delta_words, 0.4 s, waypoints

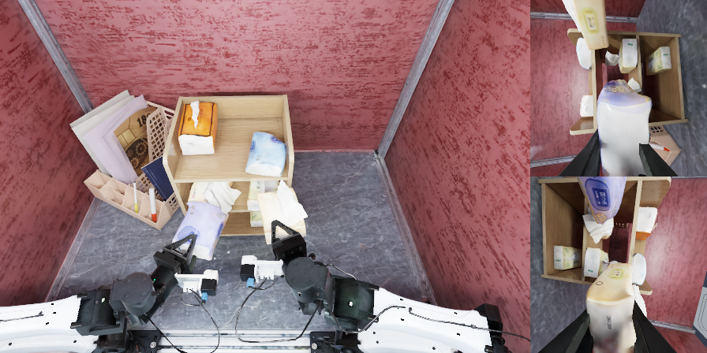R 27 601 332, -35 16 92, -12 -98 13, 42. L -178 639 319, 44 13 89, -3 99 -12, 35. Camera 905, 0 77 64, 100 0 0

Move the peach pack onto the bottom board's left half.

R right 1 down 103 near 3 tipnear 3 ccw 1 tipleft 2 close 6 L right 30 up 108 away 19 tipaway 4 ccw 8 tipleft 1 close 6
